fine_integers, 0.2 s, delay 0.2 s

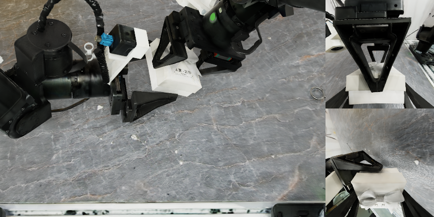R 233 -67 110, -12 60 -79, 13 -78 -61, 72. L 227 -43 94, 16 -97 -20, -99 -16 -2, 83. Camera -113 -55 692, 42 2 -91, 0 -100 -2
23342,-6681,11046,-24748,-2108,918,7242,22699,-4335,9369,14806,-12765,12277,8340

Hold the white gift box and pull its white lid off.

23340,-6682,11051,-24748,-2108,916,6888,23065,-4489,8987,15196,-12525,12207,8302
